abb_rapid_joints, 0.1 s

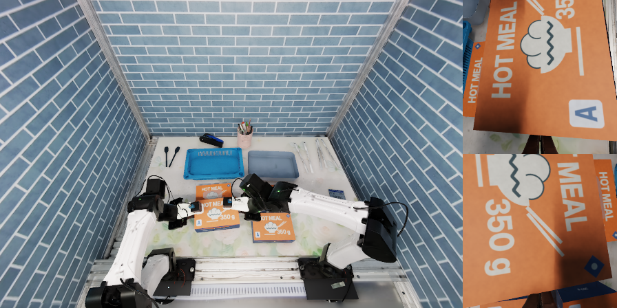R joints 58 87 66 -39 -8 -32, 183 24 148, 15 48 -87, 99 -2 16, 0. L joints 5 54 42 -66 39 88, 167 214 146, 21 -60 -77, -98 -11 -18, 0. Camera -131 69 876, 64 -1 -76, -1 -100 1
T_ROB_R: MoveAbsJ [58.1,87.0,65.7,-38.8,-7.9,-31.8], vmax, fine, tool0;
T_ROB_R: g_MoveTo 0.0;
T_ROB_L: MoveAbsJ [5.2,53.9,41.5,-65.6,38.6,88.1], vmax, fine, tool0;
T_ROB_L: g_MoveTo 0.0;

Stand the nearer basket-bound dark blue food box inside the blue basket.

T_ROB_R: MoveAbsJ [54.5,92.3,69.7,-36.0,-11.7,-35.5], vmax, fine, tool0;
T_ROB_L: MoveAbsJ [3.6,62.3,46.0,-59.5,38.1,88.1], vmax, fine, tool0;
